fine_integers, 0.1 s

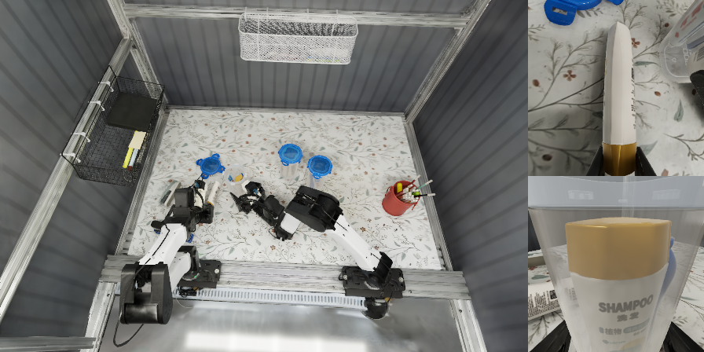R 308 165 42, 67 74 -2, 74 -67 1, 71. L 224 277 36, 59 -21 -78, -11 -98 17, 24. Camera -190 39 1001, 50 3 -86, 5 -100 -1
30849,16539,4175,-17477,-7848,-17107,7125,22375,27718,3562,27901,-803,9251,2434

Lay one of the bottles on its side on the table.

30851,16538,4177,-17460,-7866,-17093,3023,22296,27932,3072,27886,-851,9280,2110
